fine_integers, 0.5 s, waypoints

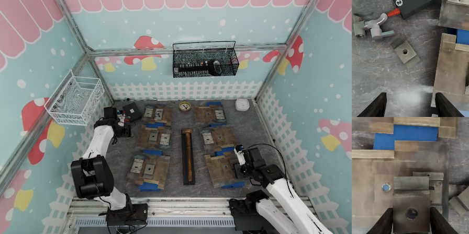R 172 -269 97, 41 6 -91, 16 -99 1, 47. L 386 352 139, 41 0 -91, 1 -100 0, 67. Camera -94 45 906, 61 0 -80, -3 -100 -2
17250,-26883,9653,-30323,-2479,-6649,4736,38622,35155,13944,30701,131,6518,6665

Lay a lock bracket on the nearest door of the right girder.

18763,-23126,8653,-30336,-2464,-6612,4252,38562,35143,13881,30719,102,6560,6688
